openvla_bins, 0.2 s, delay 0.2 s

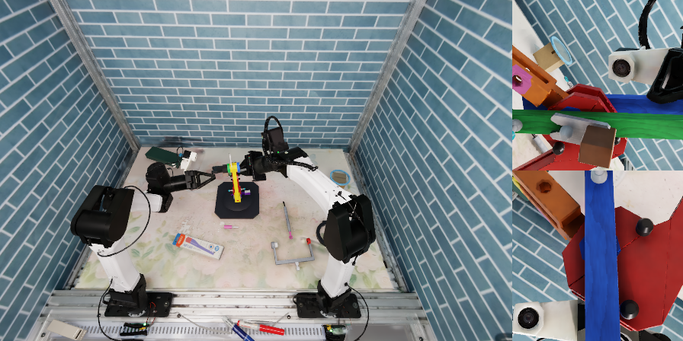R -58 1 815, -77 19 61, 14 98 -12, 13. L -164 25 848, 97 -18 15, 13 -14 -98, 24. Camera 861, 1 -65 -76

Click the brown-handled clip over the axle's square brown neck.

127 128 128 128 130 130 0 128 128 128 128 128 128 63
